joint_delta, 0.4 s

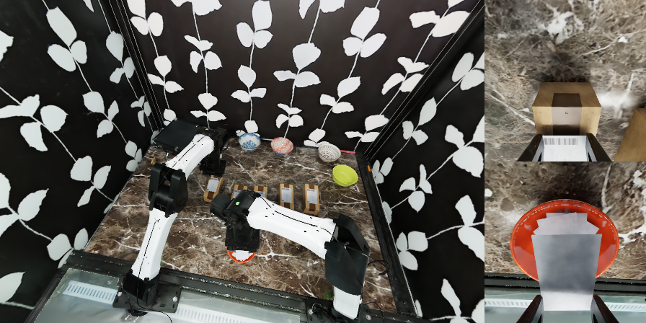R joints 63 112 92 -76 -8 61, 144 13 98, -16 -2 -99, 0 -100 2, 40. L joints -19 141 132 -82 -1 -14, 448 158 62, -2 1 -100, -8 -100 -1, 40. Camera -61 19 797, 64 2 -77, 7 -100 3

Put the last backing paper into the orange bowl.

R500513448567500500487 L499496469531501501490
